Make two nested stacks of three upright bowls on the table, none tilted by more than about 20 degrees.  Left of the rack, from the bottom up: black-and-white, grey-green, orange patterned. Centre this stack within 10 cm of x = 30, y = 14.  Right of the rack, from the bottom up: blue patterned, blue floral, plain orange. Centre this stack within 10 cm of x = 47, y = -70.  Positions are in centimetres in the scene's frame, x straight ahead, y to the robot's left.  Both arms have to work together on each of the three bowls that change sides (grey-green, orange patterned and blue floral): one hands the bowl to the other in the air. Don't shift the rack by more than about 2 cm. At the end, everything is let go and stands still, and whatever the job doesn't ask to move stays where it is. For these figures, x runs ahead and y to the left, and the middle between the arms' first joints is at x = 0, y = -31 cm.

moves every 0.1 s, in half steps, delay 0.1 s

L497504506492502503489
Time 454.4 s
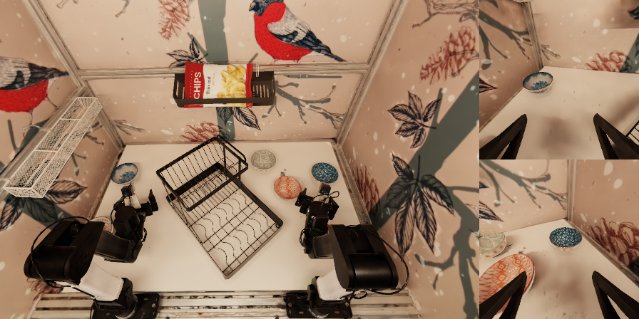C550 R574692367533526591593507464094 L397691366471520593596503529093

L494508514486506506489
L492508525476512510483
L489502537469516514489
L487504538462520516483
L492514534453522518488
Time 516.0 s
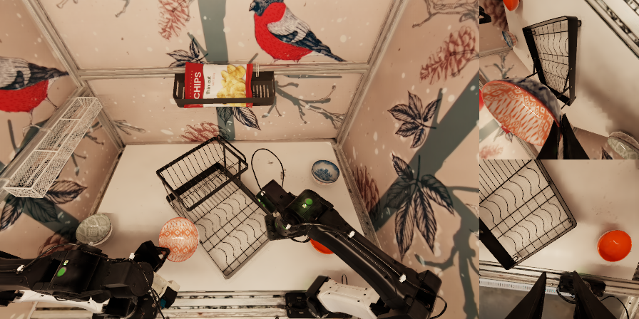C550 R531674323498597524599499511038 L444662300539570560443570457005

R569558507480502480500 L412522514484456493496
R568560508479502482500 L421524520484452496496
R566560510479502482500 L436530527484448501496
R568560511477502483500 L451532524482452504496
R568560511479500482500 L465536527479456504496
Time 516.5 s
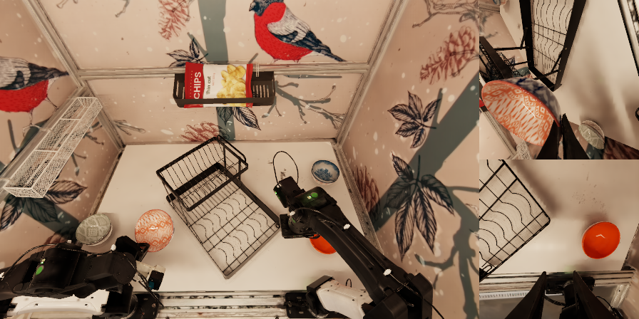C550 R545685326509599513600490502038 L429665305522572566466569436005

R571560514479502482500 L476536530477460503496
R571560514479502482500 L482536538479464501496
R572558513479502479500 L487536544479470501496
R551540506484496484500 L482534550480472497496
R530522499489492489500 L477532551482476493496
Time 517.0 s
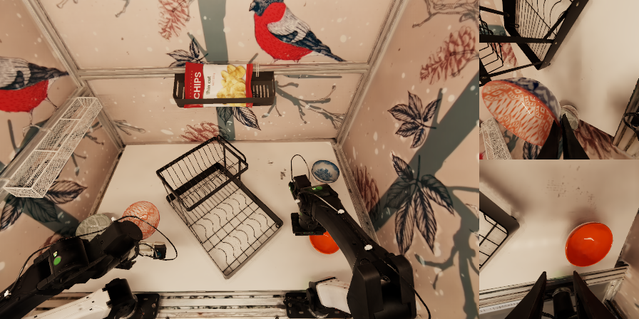C550 R558695329518598502598483496038 L419671314495579560494560420005

R514508494492492492500 L466526545484476490496
R511506489490494493500 L462522541487478487496
R511506486490496493500 L456516530489478486496
R511506486490496493500 L455514523490478484496
R510506487489496494500 L455510514489476483496
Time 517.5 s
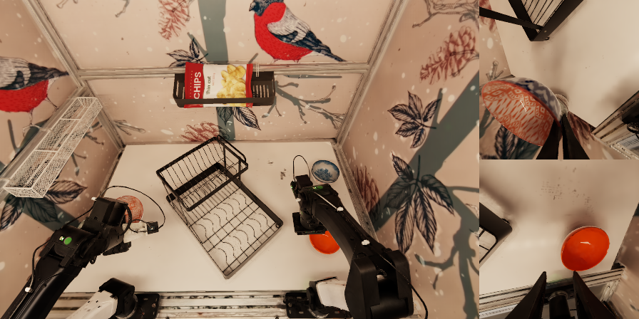C550 R558695330519598503598481498038 L404674321480584550522554418005

R507506487490498496500 L456504510490474482496
R506504489493498499500 L458498511492472480496
R503500492 L460488514494470480496
R501500493 L458484520497468480496
R500500494 L455490520496468482496
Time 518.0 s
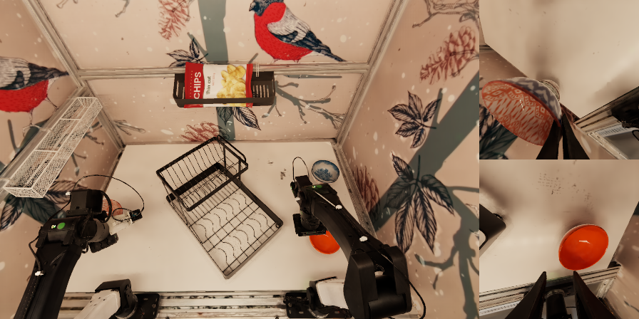C550 R559696329521598499598479501038 L390675321472589536549545425005

L449500523493466482496
L446504528493468482496
L467500527499480484496
L473504530504484487496
L477502528506488489496
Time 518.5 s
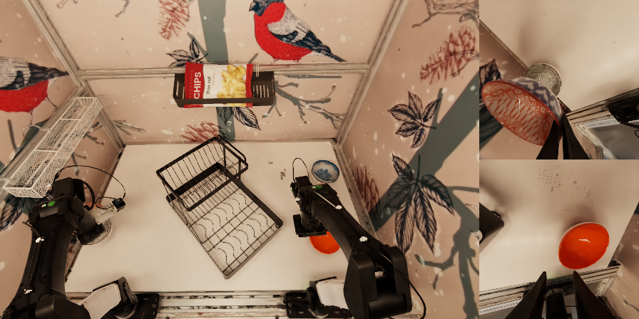C550 R559696328521598499598479501038 L379679323471594520567535435005

L472506528506486489496
L479504530504490490496
L487504527506494492496
L494504525507498493496
L494504523507498493496
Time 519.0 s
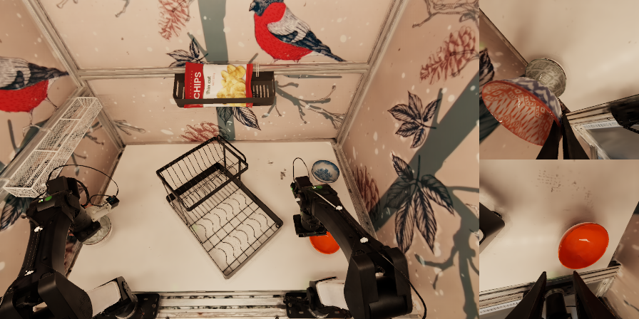C550 R559696328521598499598479501038 L373682325471595516574532441005

L496506521507498493496
L496510518506500492496
L497514517504500490496
L499516516501500490496
L506516514501502490496
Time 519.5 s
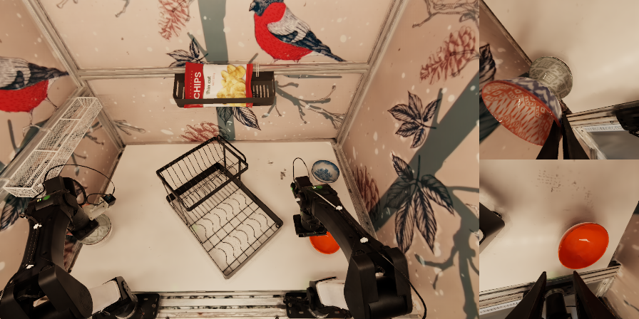C550 R559696328521598499598479501038 L369683327470594516576533444005

L510512513503504492496
L513508510503504492496
L513508507503504492496
L514508506501504490496
L514508506501504490496
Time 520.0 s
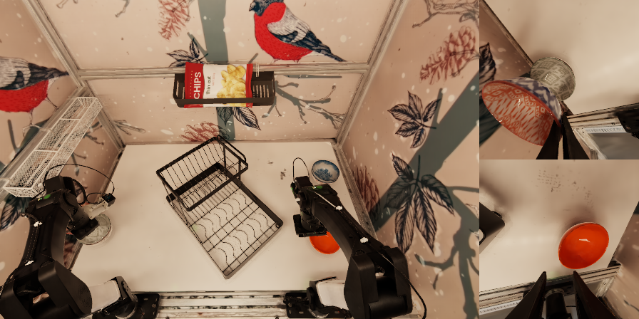C550 R559696328521598499598479501038 L369683327470594516576534444005

L513508504501504490496
L510506504501502493496
L507506501
L504504499
hold
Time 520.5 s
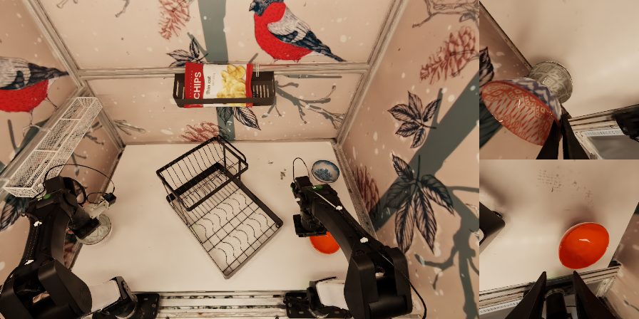C550 R559696328520598499598480501038 L370684328474595518577531444005

hold
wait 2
R504518501 L497520500497500500496
R508536500 L496540501494500500496
R511550500 L494558503
R511556506 L492564506496500501496
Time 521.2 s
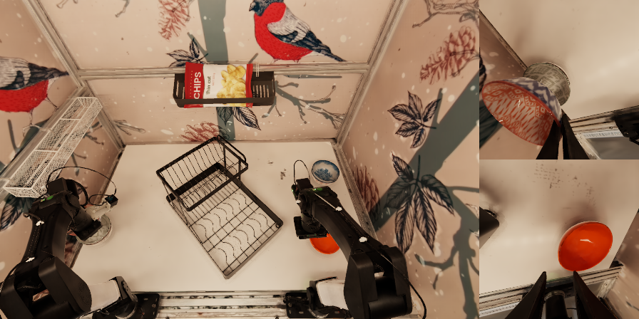C550 R561701327521598498598479500038 L371690327476596514577528443005

R510552513 L490554510
R507548516 L489546511503500506496
R506538517 L489532514506500506496
R504532516 L490526513506500506496
R501520513503498500490 L492512511504500504496
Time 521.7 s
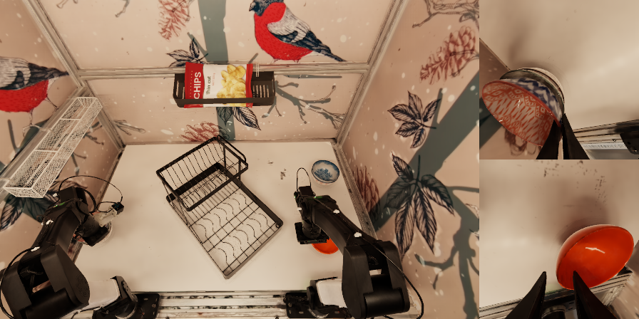C550 R563709327520598499598480499038 L371700327477596513577527443005

R499512510501498499490 L492504508
R499506507500498500494 L493498504
R499506504 L494498503
R500506503 L496500501
R500506503 L496500501
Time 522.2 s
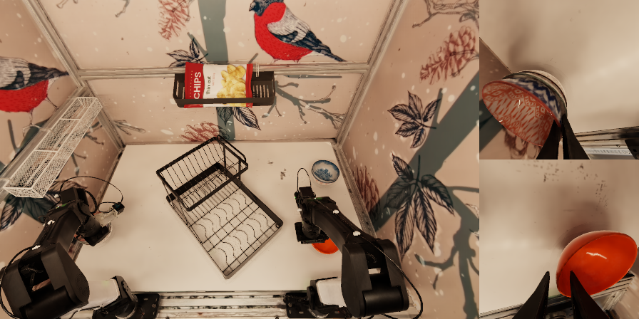C550 R563710328520598500598480499029 L370701328476596515577528443005

R499504501 L497500500500500503521
L497500500500500503521
L499500499499500501515
L504502493
L504502493
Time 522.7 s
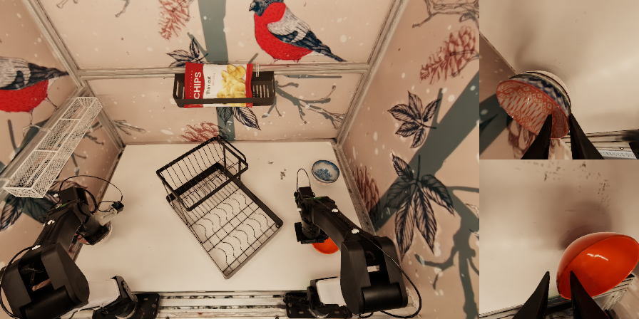C550 R563711328520598499598480500029 L369701329475595516577530444024

L504502493
R501500501500500500471 L504502493
R501500501500500500471 L506502494
R500500503501500499490 L504502496
L503502497
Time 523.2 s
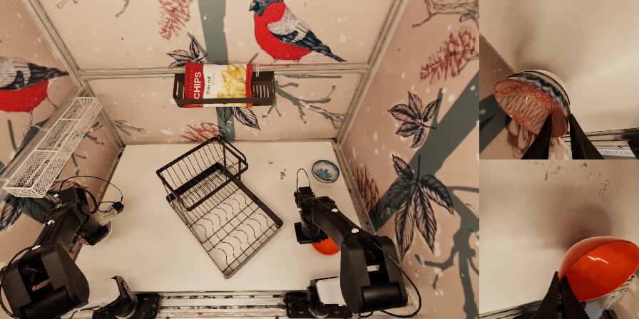C550 R563711328520598499598480500005 L370701328475596515577529443024

hold
hold
L506480497500500500508
L511460494500500500508
L516432493501500501512
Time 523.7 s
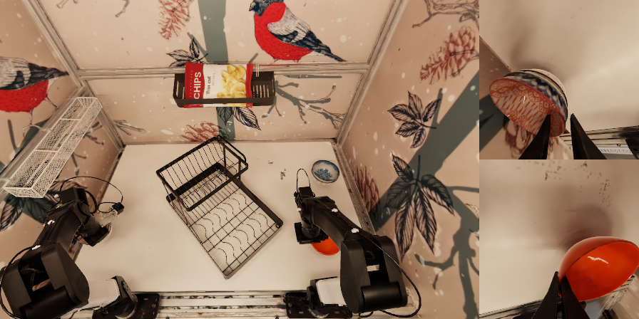C550 R563711328520598499598480500005 L371699327476596513577527442033

L516406496506500503508
L513422496
R501474501 L516432490
R503450500 L518440484
R508430517499492499496 L514452492
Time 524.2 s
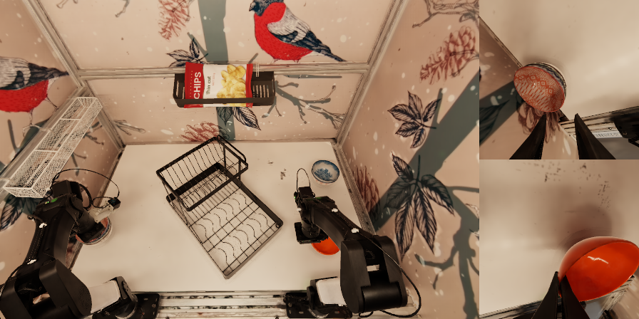C550 R563710328521598499598479500005 L373687326475596514576528442039

R513420535500484497496 L507464496
R520430548497474497496 L503482497
R527446549492468497496 L501486501
R530458552487464496496 L499486504
R528458557489462497496 L499484507
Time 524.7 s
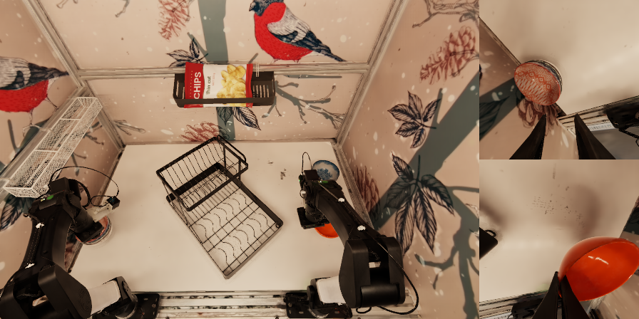C550 R566696342521598505597479512005 L374684325476596513577527442039

R527454561492460497496 L497486508
R528450562493460499496 L499488507
R527448561493458499496 L499494504
R527448561492458500496
R521454549493462501496
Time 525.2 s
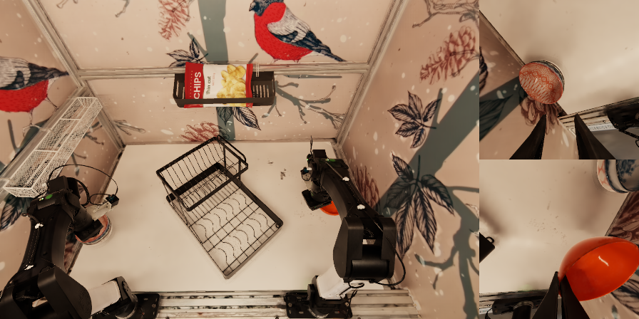C550 R571687357521597509592477532005 L374683325475596515577529443039

R521456549492464503496
R520458551492464503496
R520460559492462503496
R520466562492460503496
R520474562490460504496
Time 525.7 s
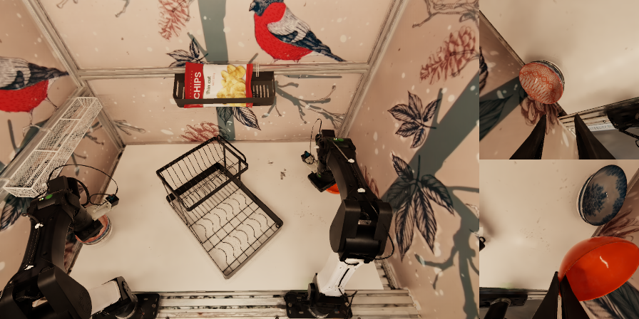C550 R575679370520597512585477548005 L374683325475596515577529443039

R520482565490460504496
R521492566492460506496
R520500565492460506496
R511502540492468506496
R509508534494470506496
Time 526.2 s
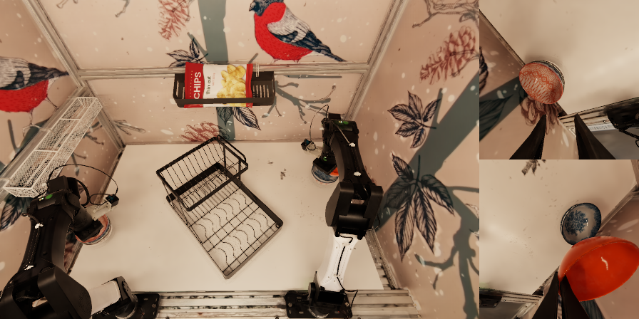C550 R580678386518597514573478564005 L374683325475596515577529443039

R506510528494472506496
R509510534499474507496
R507510530499480507496
R504514518499484507496
R501512516500486506496
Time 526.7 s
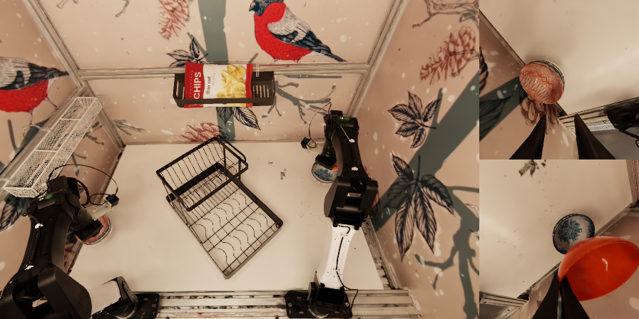C550 R582681391516598514565479573005 L374683325475596515577529443039

R500512514500488506496
R501514516501488504496
R503516520503490506496
R503514520504492504496
R503516520503492506496
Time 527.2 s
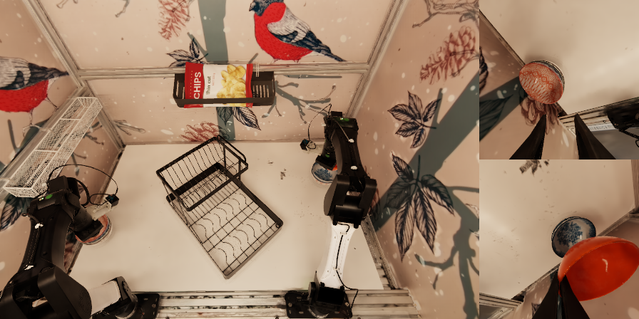C550 R583683392515598513562480576005 L374683325475596515577529443039

R501514516503492506496
R501510513503494506496
R500504511503496506496
R499504507503496506496
R499504507501496504496
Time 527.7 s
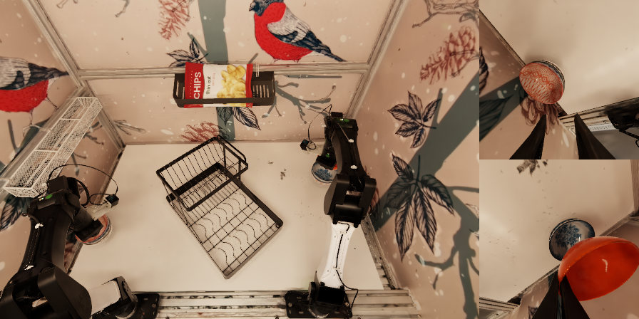C550 R583684393514598514560480577005 L374683326475596515577529443039

R499502507501496504496
R499504504
R499502504
R499498504
R499496504
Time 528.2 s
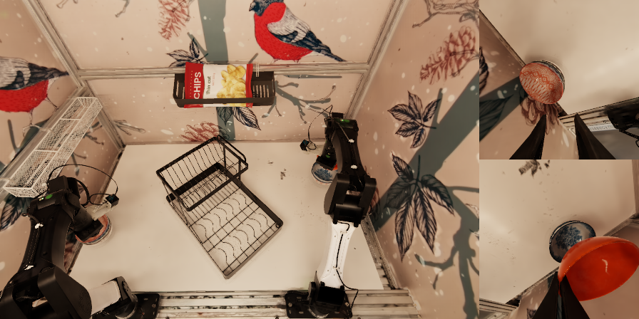C550 R583685394512598514560482578005 L374683326475596515577529443039

R500496503
hold
hold
hold
R501518496
R501536493499500501496
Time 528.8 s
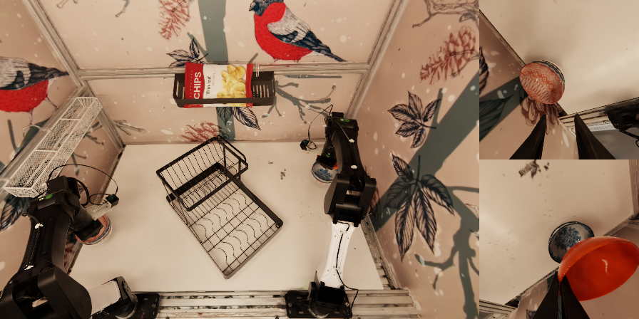C550 R583685395512598515559481578005 L374683326475596515577529443039

R501556490
R503554492499500501496
R503538500
R503524506508500500496
R501516504508500500496
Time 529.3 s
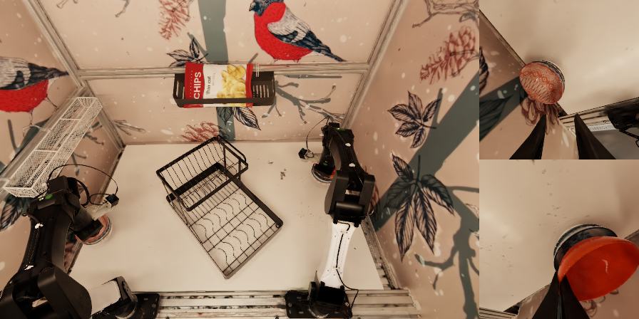C550 R583699393510599510560486579005 L374683326475596515577529443039

R500510500508500500496
R500498500507500499496
R499488499506500500496
R499484496504500499520
R497484494503500500520
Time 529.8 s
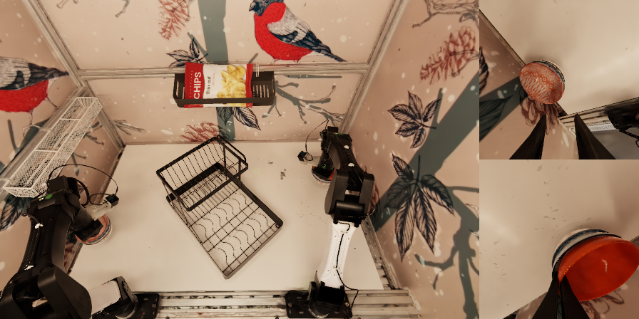C550 R583702394510599512560484579008 L374683326475596515577529443039

R499484493503500500516
R496484484
R496486484
R496488484
R493474484499500501508
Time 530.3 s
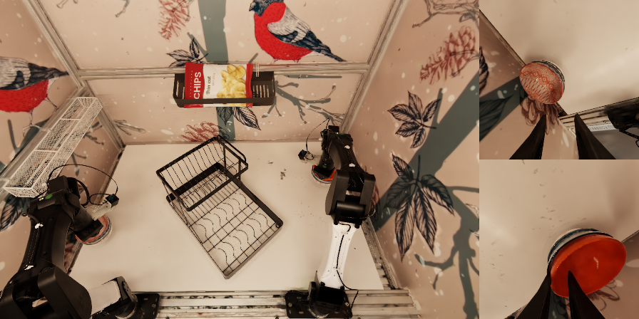C550 R583700394511598514560482578024 L374683326475596515577529443039

R492460486497500500508
R490434487500500500512
R490410490501500499508
R492400494
R489406492
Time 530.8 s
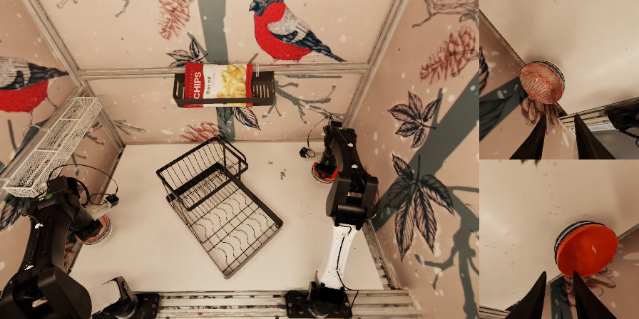C550 R583689391510599514560483578038 L374683326475596515577529443039

R490442490
R490474490
R494494494
R496498501
R497496508
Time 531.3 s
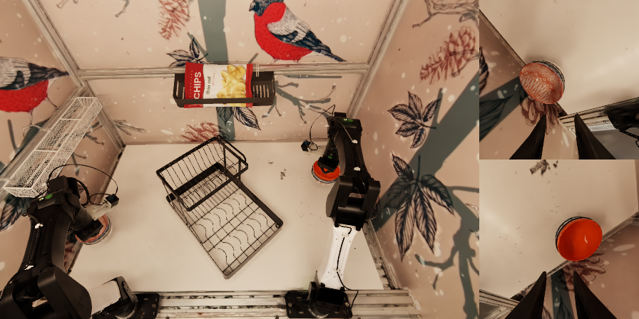C550 R582682389510599512560484579038 L374683326475596515577529443039

R499496510
R500500508
R501506504
R503508503
R503508503
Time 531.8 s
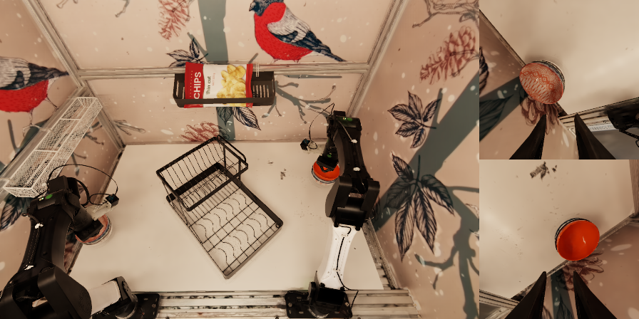C550 R581681390510598514560483578038 L374683326475596515577529443039

R501506504
R501506504
R501506504
R500506503
R500506503
R500506503
R500506503
R500504503
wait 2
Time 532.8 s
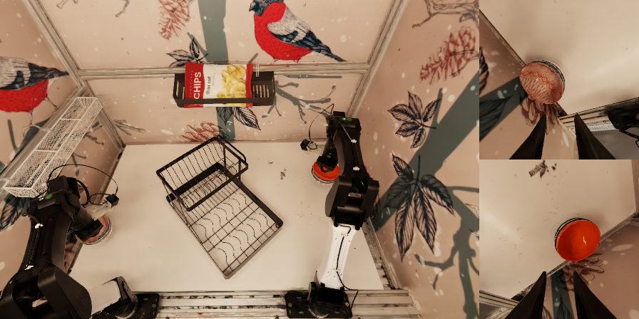C550 R581681390511599513560483578038 L374683326475596515577529443039

hold
hold
hold
hold
hold
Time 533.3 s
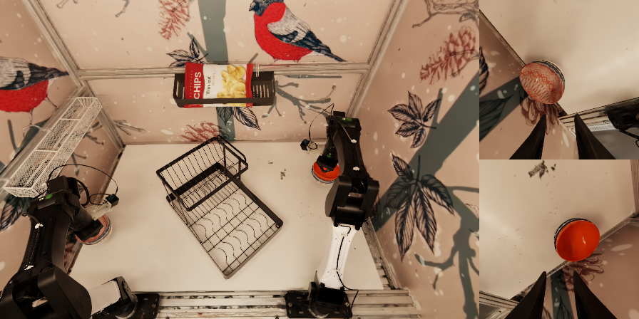C550 R581681390511598514560483578038 L374683326475596515577529443039

done
